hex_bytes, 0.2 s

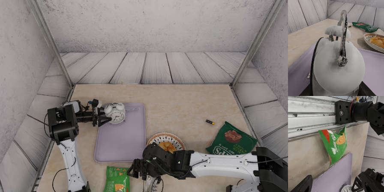R -26 758 231, -67 74 1, -74 -67 2, 81. L -199 809 571, 96 19 22, 25 -14 -96, 56. Camera 879, 0 75 66, 100 0 0

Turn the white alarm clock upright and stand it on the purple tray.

800800800800800800121800800800800800800D1D
